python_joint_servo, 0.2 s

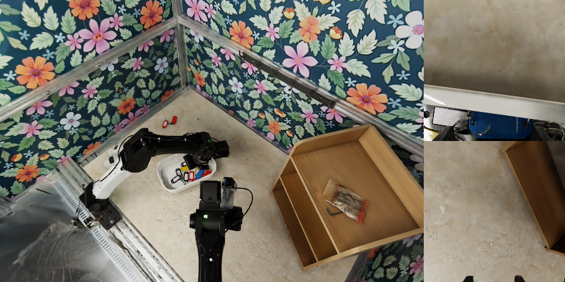R joints 42 83 76 -63 30 6, 292 -155 214, 55 -17 -82, 38 -82 43, 33. L joints -28 137 112 -72 -26 -104, 415 174 27, 8 45 -89, 97 -25 -4, 55. Camera 60 -259 1010, 41 37 -83, 67 -74 0
right.servo_j([0.736, 1.440, 1.334, -1.094, 0.520, 0.099])
right.gripper.move(0.033)
left.servo_j([-0.484, 2.398, 1.949, -1.261, -0.452, -1.822])
left.gripper.move(0.055)

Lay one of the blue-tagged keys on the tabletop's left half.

right.gripper.move(0.034)
left.servo_j([-0.470, 2.354, 1.904, -1.206, -0.452, -1.807])
